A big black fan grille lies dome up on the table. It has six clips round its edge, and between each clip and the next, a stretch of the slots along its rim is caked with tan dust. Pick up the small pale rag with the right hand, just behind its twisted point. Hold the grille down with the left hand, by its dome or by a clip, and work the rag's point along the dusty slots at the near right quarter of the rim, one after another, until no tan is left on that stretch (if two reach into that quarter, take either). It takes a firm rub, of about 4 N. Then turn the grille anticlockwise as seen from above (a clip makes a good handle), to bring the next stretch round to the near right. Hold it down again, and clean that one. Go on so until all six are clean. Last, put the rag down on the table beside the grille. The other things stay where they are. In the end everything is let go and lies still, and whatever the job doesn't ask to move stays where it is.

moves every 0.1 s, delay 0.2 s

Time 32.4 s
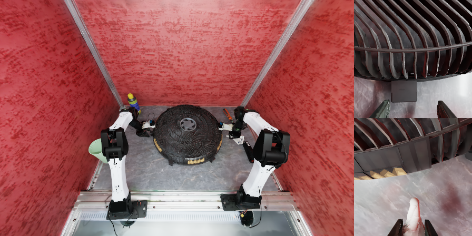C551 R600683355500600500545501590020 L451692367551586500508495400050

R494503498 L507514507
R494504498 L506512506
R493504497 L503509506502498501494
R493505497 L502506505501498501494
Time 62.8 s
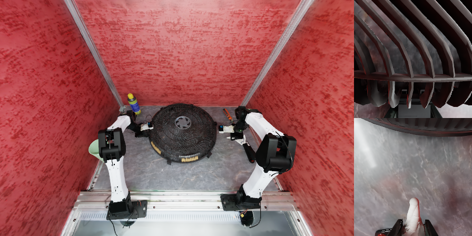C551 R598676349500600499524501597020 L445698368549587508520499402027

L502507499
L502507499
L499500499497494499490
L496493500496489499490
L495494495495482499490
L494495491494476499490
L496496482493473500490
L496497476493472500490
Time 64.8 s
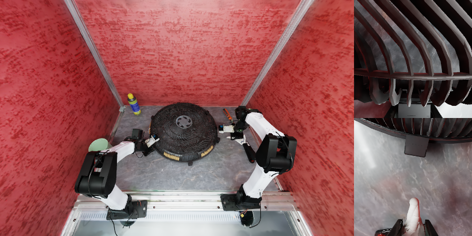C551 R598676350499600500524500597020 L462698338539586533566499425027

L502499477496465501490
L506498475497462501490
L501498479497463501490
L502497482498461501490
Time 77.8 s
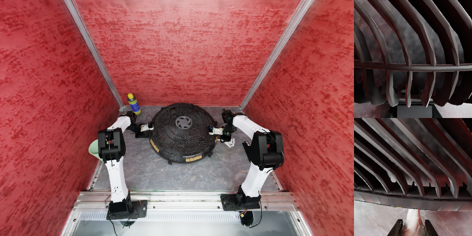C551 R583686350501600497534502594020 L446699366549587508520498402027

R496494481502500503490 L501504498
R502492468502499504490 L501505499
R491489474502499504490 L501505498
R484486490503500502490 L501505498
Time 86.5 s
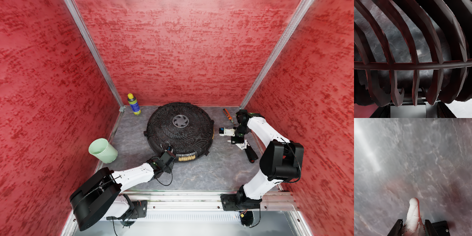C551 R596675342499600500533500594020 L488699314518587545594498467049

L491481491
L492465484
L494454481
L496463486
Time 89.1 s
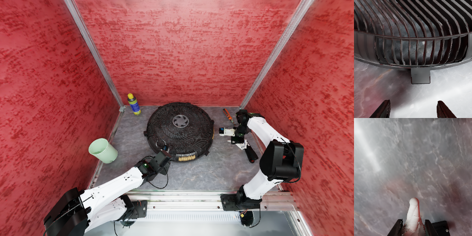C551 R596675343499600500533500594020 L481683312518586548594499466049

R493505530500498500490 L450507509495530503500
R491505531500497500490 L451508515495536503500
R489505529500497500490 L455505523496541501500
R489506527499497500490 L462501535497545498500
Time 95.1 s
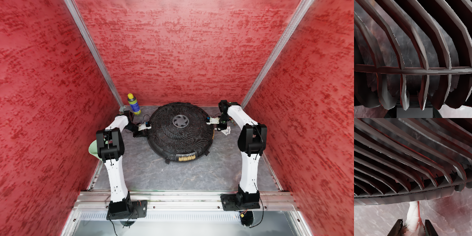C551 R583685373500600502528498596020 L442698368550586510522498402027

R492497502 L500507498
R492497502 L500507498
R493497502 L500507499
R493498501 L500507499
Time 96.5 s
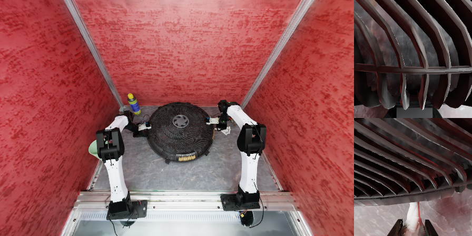C551 R583685373502600502528498596020 L442698368550586510522499402027

R511496466 L500507499
R499494467497498502490 L500507499
R488491478 L500507499
R489493488 L500507499
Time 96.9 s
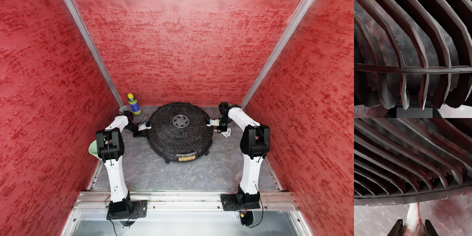C551 R582686367499600503528498596020 L442698368550586510522499402027

R490497487 L500507499
R499496475 L500507499
R507494463499499503490 L500507499
R496492466498499503490 L500507499
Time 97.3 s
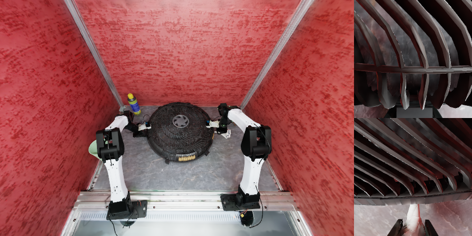C551 R582686366503600504529495596020 L442698368550586510522499402027

R486487482 L500507499
R489492493 L500507499
R490497492 L500507499
R497495479 L500507499
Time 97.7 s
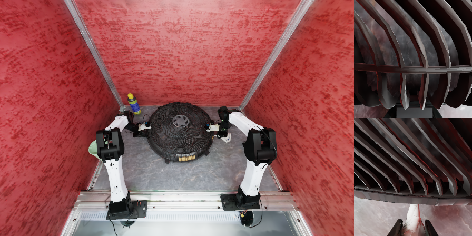C551 R579686359502600502528498596020 L442698368550586510522499402027

R504493466501499503490 L500507499
R493491471500498503490 L500507499
R485488487 L500507499
R490494498 L501507499
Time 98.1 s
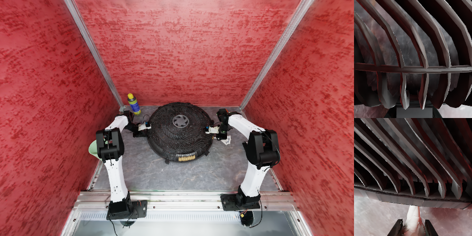C551 R577686351500600501527499596020 L442698368550586510522499402027

R492499497 L500507499
R490497492502501503490 L500507499
R488494487502500504490 L500507499
R490495484502500504490 L501507499
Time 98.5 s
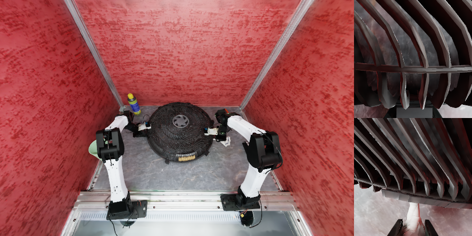C551 R576685351504600501527498596020 L442698368550586510522499402027

R492498483501499504490 L501507499
R507495482500499505490 L501507499
R521490478499499505490 L501507498
R522490480498499504490 L501507499
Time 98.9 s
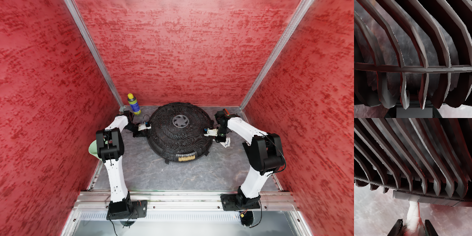C551 R575685348503600504528495596020 L442698368550586510522499402027

R536484491 L501507499
R547483498500501496490 L501507499
R551482500499501495490 L501507499
R544482500500501494490 L501507498
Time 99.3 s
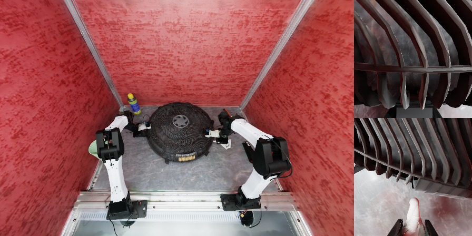C551 R577683345495600503526499597020 L442698368550586510522499402027

R538484502500500494490 L501507499
R534488500499500494490 L501507499
R533490501498501494490 L501507499
R533494501498502494490 L501507498
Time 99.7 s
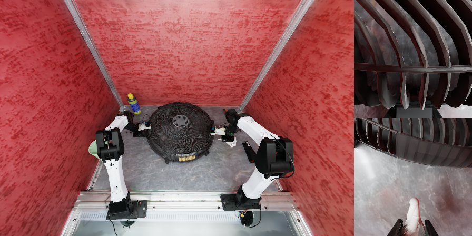C551 R583678348494600505525496597020 L442698368550586510522499402027

R531498499496502494490 L501507498
R530500497496502494490 L501507498
R530499497496502494490 L501507499
R530498497496503494490 L501507499
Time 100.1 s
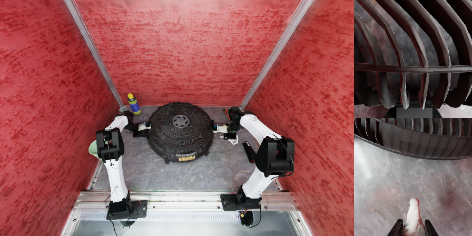C551 R586676351494600506525495597020 L442698368550586510522499402027

R530498497496503494490 L501507498
R527499495496503494490 L501507498
R526501492496503494490 L501507499
R524501491496503494490 L501507498
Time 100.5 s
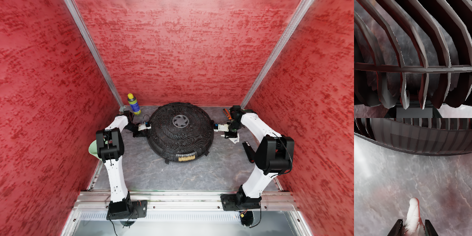C551 R588675353494600506525495597020 L442698368550586510522499402027

R524501492496503494490 L501507499
R524501492497503494490 L501507499
R524501492497503494490 L501507498
R521501493497502494490 L501507499
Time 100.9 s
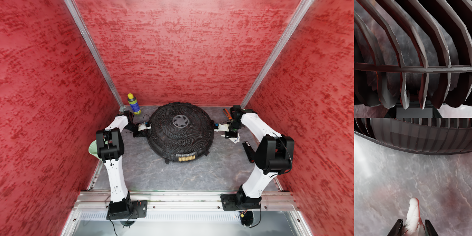C551 R589675352494600506525496597020 L442698368550586510522499402027

R515501494498501495490 L501507499
R508501496498500496490 L501507499
R504501497 L501507498
R502501498 L501507498
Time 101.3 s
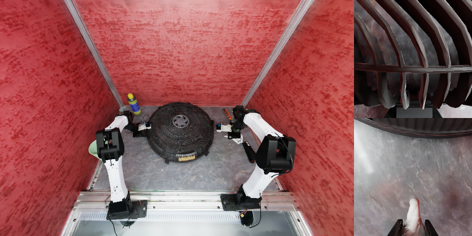C551 R594675351499600504526497596020 L442698368550586510522499402027

L501507499
L501507499
L501507498
L501507499
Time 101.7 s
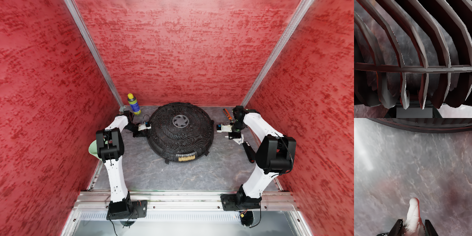C551 R594676351500600503526497596020 L442698368550586510522499402027

L498500499497494501490
L496492500495489500490
L496493495494483500490
L496495490492477500490
L498496480492474500490
L500497474492473500490
L502498466492471501490
L504498462492469501490
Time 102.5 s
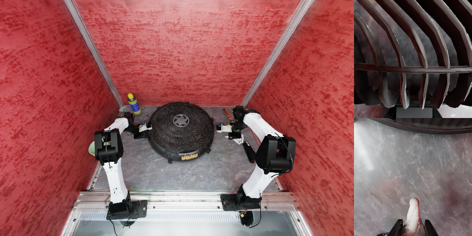C551 R594676350500600503526497596020 L444698364549586516532499405027

L507498459493468501490
L508499460493467501490
L504499470493470501490
L505499473494469501490
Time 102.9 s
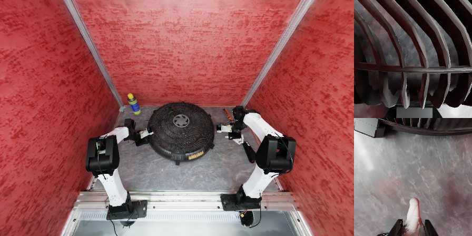C551 R594676350500600503526497596020 L449698350545586524549499413027

L507500472494467502490
L505499472494468502490
L508499473494467501490
L509500474495465501490
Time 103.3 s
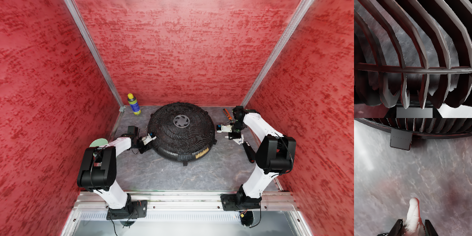C551 R594676350500600503526497596020 L456698340540586530562499422027

L508499476496465501490
L509499477497464501490
L511498479497462501490
L507498483498463501490
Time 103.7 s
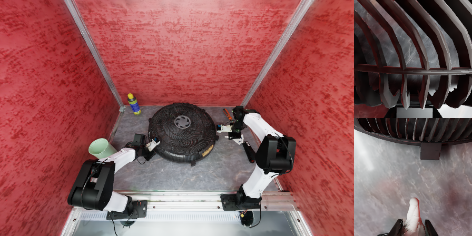C551 R594676350500600503526498596020 L465698330535587536573499432027

L508497485499462500490
L509497487500461500490
L504497490500463500490
L505497492500462500490
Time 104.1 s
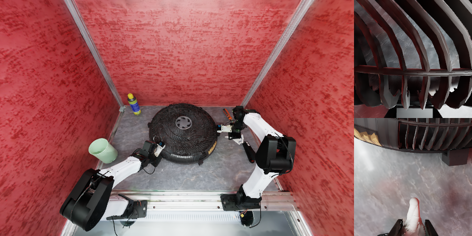C551 R594676350500600503526498596020 L476698321528587540583499445027

L508496493501461499490
L500496497501465499490
L500495501502466499490
L502495503502467499490
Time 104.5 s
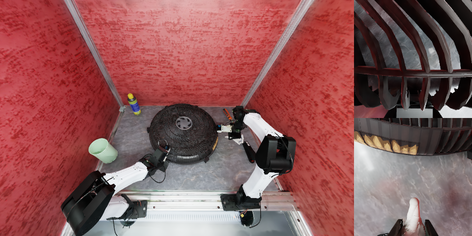C551 R594676350500600503526497596020 L485698315521587544591499459027

L503495504502468499490
L500495506502470499490
L494495506502480500490
L492496505501489500490
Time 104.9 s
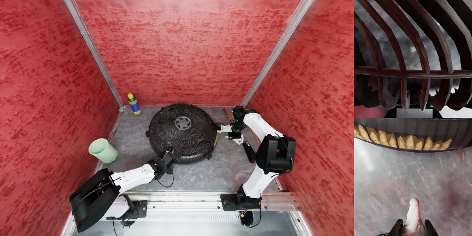C551 R594676350500600503526497596020 L491698313515587546595499470027

L492497504501497501490
L495497503500503502490
L495497502500503502525
L494497503500502502525
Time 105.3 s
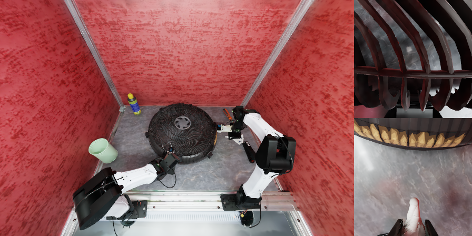C551 R594676350500600503526497596020 L491698312515588546596499472027

L494496503501501502518
L496494506503501501500
L497493507504500501500
L497493507504500501500
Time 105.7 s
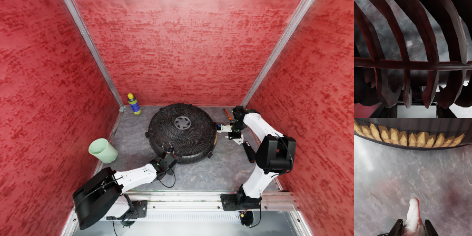C551 R594676350500600503526497596020 L490699311515589543595499470050

L496485502504500500500
L496478497504500500500
L494464488503500500500
L492456481
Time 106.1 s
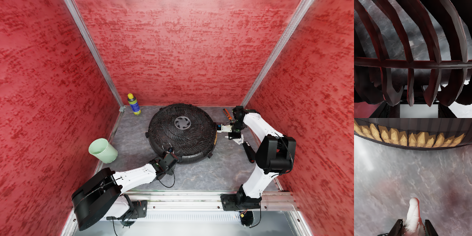C551 R594676350500600503526497596020 L490697311515588544595499469050

L494466485
L497478493501498502500
L497492500501497502500
L498496501501497502500
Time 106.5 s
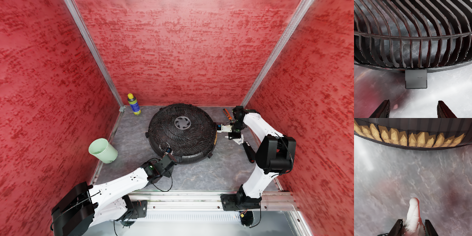C551 R594676350500600503526497596020 L488687306517588545595498467050

L501494504502497501500
L502494504502497500500
L503494505502498499500
L503496504
